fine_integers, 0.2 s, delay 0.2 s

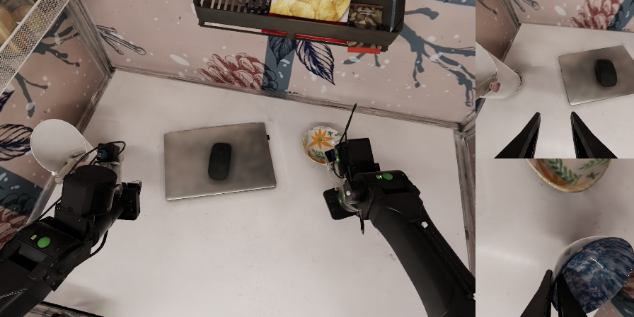R 407 -207 82, 25 -14 -96, 44 -87 24, 5. L 316 281 160, 67 12 -73, 15 -99 -3, 41. Camera 148 0 758, 42 9 -90, 21 -98 0
40738,-20674,8244,28429,7120,3105,513,31605,28148,16040,-28404,-1909,-11203,4085

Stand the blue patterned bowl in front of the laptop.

40607,-20353,9349,28340,7047,3112,0,31614,28148,16057,-28419,-1888,-11189,4049
